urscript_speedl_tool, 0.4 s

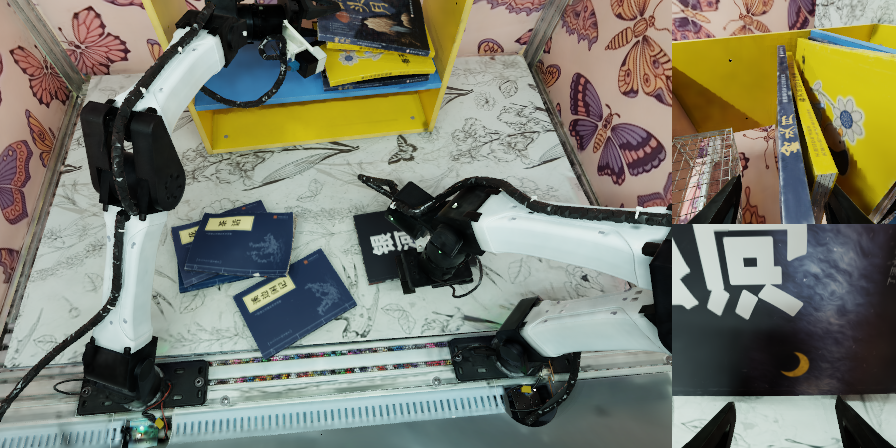R 162 691 267, -1 100 3, 98 0 18, 72. L -14 458 668, 91 23 34, -25 97 3, 59. Camera 710, 0 87 49, 100 0 0

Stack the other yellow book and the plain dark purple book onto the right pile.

speedl(in_tool([0.001, 0.002, -0.002, 0.00, 0.00, 0.00]), a=5) # right
rq_move(57) # right
speedl(in_tool([0.004, 0.006, -0.001, -0.03, 0.01, -0.01]), a=5) # left
rq_move(93) # left
